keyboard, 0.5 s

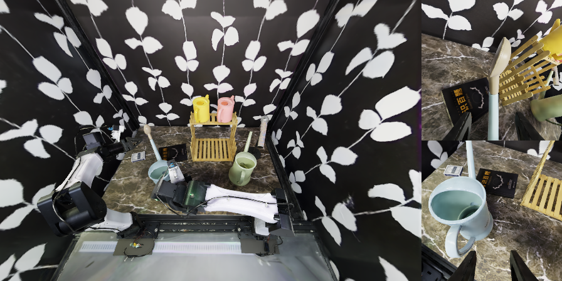R -142 549 227, -35 65 67, 90 2 44, 41. L -408 555 451, 60 35 72, 72 -62 -31, 50. Camera 799, 1 77 64, 100 -1 0

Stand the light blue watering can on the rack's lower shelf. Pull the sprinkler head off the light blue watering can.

R> a25 f23 s32 k3 q1 l2
